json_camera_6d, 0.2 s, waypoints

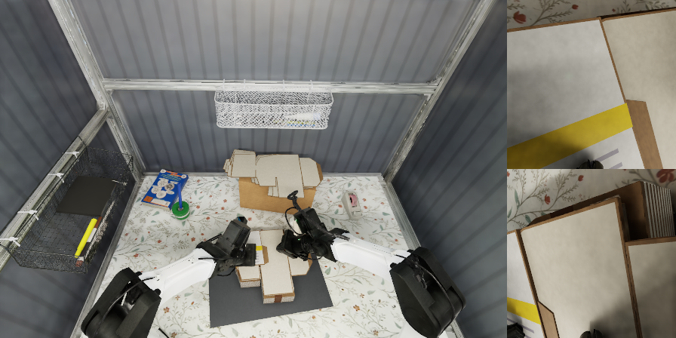R 92 273 879, -56 34 75, 78 53 34, 0. L -11 288 857, 41 28 87, 91 -11 -39, 0. Camera 902, 0 -69 -72
{"right": {"position": [0.092, 0.273, 0.879], "rotation": [0.283, -0.779, 0.559, 0.776, 0.528, 0.344], "gripper": 0.000}, "left": {"position": [-0.011, 0.288, 0.857], "rotation": [0.012, -0.955, 0.296, 0.914, -0.110, -0.390], "gripper": 0.000}}

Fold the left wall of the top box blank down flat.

{"right": {"position": [0.095, 0.280, 0.880], "rotation": [0.281, -0.770, 0.573, 0.787, 0.527, 0.321], "gripper": 0.000}, "left": {"position": [-0.016, 0.276, 0.852], "rotation": [-0.004, -0.960, 0.280, 0.943, -0.097, -0.319], "gripper": 0.000}}
